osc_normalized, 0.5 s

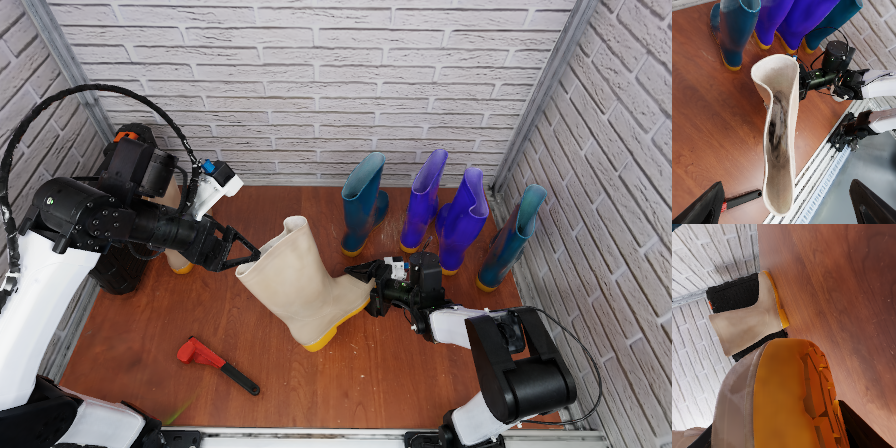R 324 -103 125, 40 86 -31, -38 -15 -91, 68. L 243 98 384, 24 -67 -70, -64 -66 41, 87. Camera -114 -58 892, 62 -1 -78, 0 -100 1

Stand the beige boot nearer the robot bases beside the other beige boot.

[0.000, 0.000, 0.000, 0.000, 0.000, 0.000, 0.36, 0.071, -0.210, -0.150, 0.032, -0.024, -0.011, -0.87]
